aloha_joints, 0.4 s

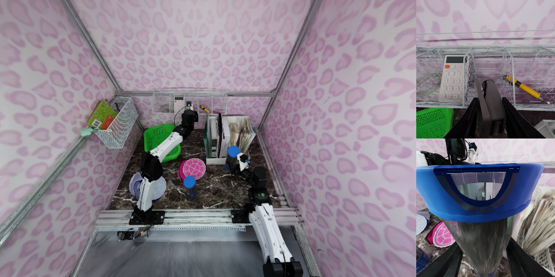R joints 1 29 21 1 -31 -3, 255 -210 243, 84 53 -11, 53 -85 -1, 62. L joints -31 129 125 -2 -32 -2, 603 49 328, 99 3 -11, 3 -100 -2, 39. Camera -110 -68 885, 64 0 -77, -1 -100 -1
[-0.542, 2.253, 2.174, -0.040, -0.564, -0.042, 0.43, 0.025, 0.498, 0.373, 0.011, -0.533, -0.057, 0.68]

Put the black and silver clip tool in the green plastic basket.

[-0.577, 2.154, 2.111, -0.027, -0.603, -0.020, 0.00, 0.025, 0.498, 0.373, 0.011, -0.533, -0.057, 0.23]
